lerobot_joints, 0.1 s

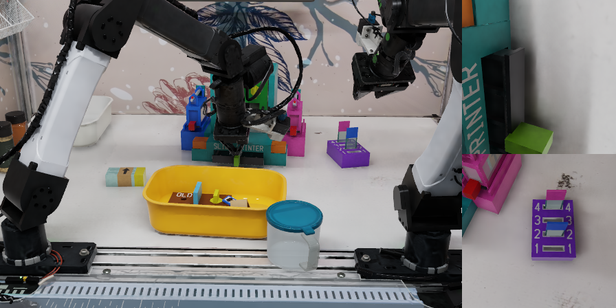R joints 5 62 54 -40 -5 -6, 305 -266 191, 66 14 -74, 21 -98 0, 43. L joints -47 120 90 -41 -13 52, 353 -10 51, 38 -8 -92, -92 8 -39, 0. Camera -704 -27 467, 93 2 -37, 3 -100 0
{"right_j1.pos": 4.9, "right_j2.pos": 61.8, "right_j3.pos": 53.7, "right_j4.pos": -39.7, "right_j5.pos": -4.5, "right_j6.pos": -6.1, "right_grip.pos": 45, "left_j1.pos": -47.1, "left_j2.pos": 119.7, "left_j3.pos": 90.2, "left_j4.pos": -41.1, "left_j5.pos": -12.8, "left_j6.pos": 51.6, "left_grip.pos": 0}

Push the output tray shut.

{"right_j1.pos": 4.9, "right_j2.pos": 61.8, "right_j3.pos": 53.7, "right_j4.pos": -39.7, "right_j5.pos": -4.5, "right_j6.pos": -6.1, "right_grip.pos": 45, "left_j1.pos": -46.2, "left_j2.pos": 123.3, "left_j3.pos": 92.1, "left_j4.pos": -40.9, "left_j5.pos": -13.7, "left_j6.pos": 53.4, "left_grip.pos": 0}
